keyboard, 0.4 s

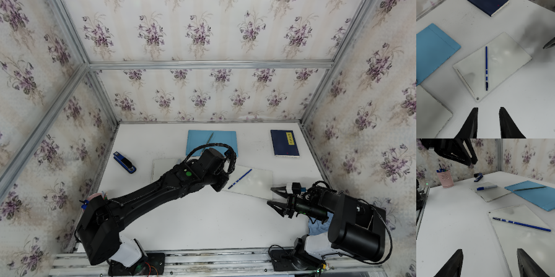R 273 770 347, -90 14 41, 42 9 90, 60. L 74 689 398, 54 70 46, 65 0 -76, 21. Camera 882, 1 76 65, 100 -2 0

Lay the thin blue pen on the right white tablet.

esc
